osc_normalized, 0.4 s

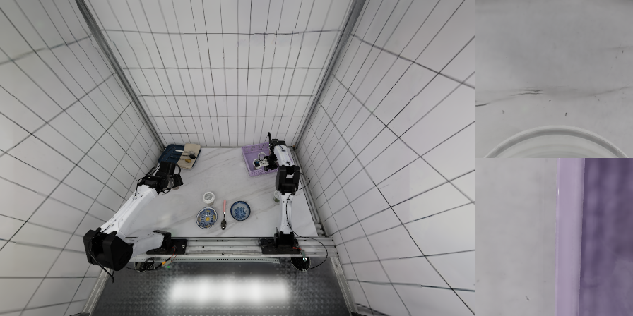R 464 -280 71, 0 21 -98, 97 22 5, 6. L 295 302 182, 51 24 -83, 41 -91 -1, 72. Camera -127 -78 901, 64 0 -77, 0 -100 0

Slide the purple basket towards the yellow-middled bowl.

[-0.188, 0.464, 0.025, -0.005, 0.005, -0.198, 1.00, 0.000, 0.000, 0.000, 0.000, 0.000, 0.000, -0.46]
